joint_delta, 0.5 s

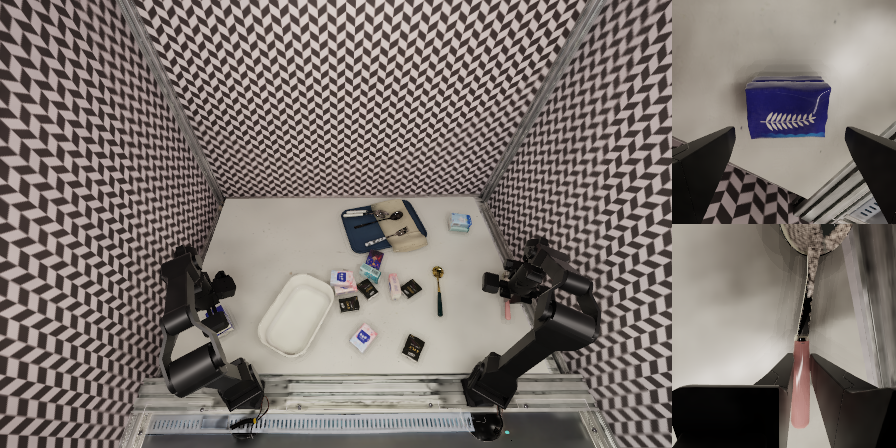R joints -32 101 63 -52 5 -11, 249 -475 35, -4 -7 -100, -35 -93 8, 10. L joints 30 83 58 -65 -5 86, 194 433 93, -5 7 -100, -83 -55 0, 79. Camera -110 67 878, 63 0 -78, -1 -100 -1

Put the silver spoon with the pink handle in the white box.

R519496525476501494490 L500500500500500500501
